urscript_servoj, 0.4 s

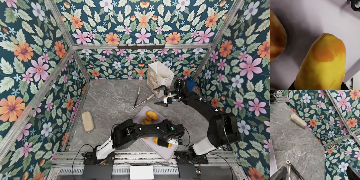R joints 12 91 65 -12 -76 -91, 322 -75 274, -1 99 -16, 60 13 79, 92. L joints -77 127 102 -64 1 27, 95 -118 56, 0 -3 -100, -97 24 -1, 49. Camera -115 62 881, 63 0 -77, -1 -100 -1
servoj([0.2039, 1.5839, 1.1417, -0.2180, -1.3334, -1.5814]) # right
rq_move(6) # right
servoj([-1.3370, 2.2159, 1.7863, -1.1119, 0.0127, 0.4640]) # left
rq_move(121) # left

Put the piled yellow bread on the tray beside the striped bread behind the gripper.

rq_move(5) # right
servoj([-1.3476, 2.2709, 1.7529, -1.0531, 0.0033, 0.4617]) # left
rq_move(130) # left
